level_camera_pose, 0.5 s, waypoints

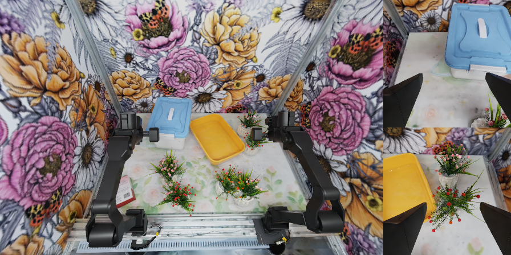R 386 626 513, 2 71 71, 100 -3 1, 74. L -224 605 486, -2 66 75, 100 0 2, 86. Camera 882, 2 76 65, 100 -2 0
R597657378502571571600497501074 L444651372498566575600500502086

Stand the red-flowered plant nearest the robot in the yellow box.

R605681387515589544599487492046
